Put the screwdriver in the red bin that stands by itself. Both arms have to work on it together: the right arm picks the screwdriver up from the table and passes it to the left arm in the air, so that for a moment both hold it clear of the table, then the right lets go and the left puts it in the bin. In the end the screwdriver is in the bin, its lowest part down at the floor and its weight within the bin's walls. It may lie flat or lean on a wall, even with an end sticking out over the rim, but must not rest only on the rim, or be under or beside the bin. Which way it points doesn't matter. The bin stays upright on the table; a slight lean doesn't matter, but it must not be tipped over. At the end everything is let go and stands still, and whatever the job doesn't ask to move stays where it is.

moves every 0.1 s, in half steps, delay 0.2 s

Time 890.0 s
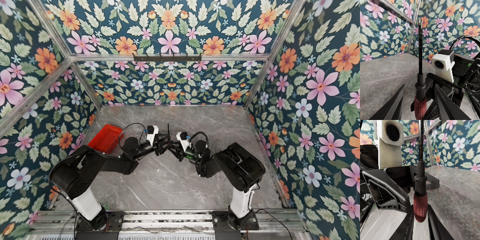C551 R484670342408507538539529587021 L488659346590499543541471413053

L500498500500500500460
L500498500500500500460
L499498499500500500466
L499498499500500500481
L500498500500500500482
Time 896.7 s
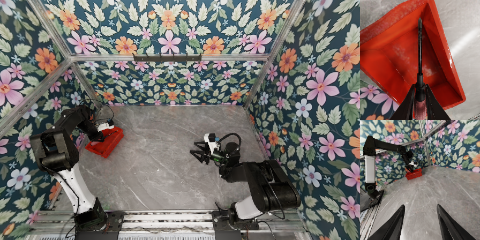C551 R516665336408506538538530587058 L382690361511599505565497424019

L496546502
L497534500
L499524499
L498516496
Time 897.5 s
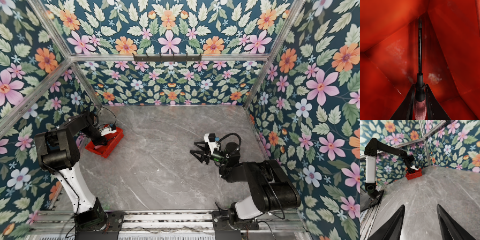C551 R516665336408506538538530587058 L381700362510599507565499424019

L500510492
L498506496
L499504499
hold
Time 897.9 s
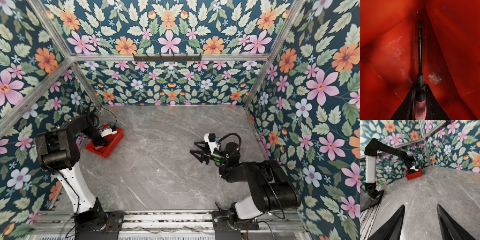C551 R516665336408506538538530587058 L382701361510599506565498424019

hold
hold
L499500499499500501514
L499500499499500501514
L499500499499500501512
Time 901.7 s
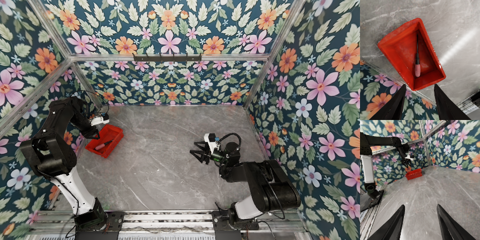C551 R516665336408506538538530588058 L382671358509599507565499424052

hold
hold
hold
hold
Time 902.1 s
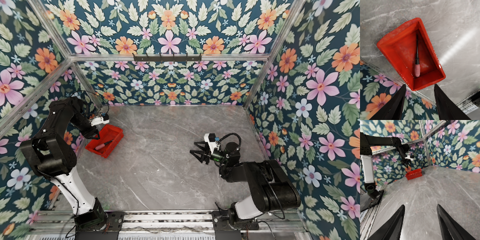C551 R516665336408506538538530588058 L382671358509599507565499424052

done
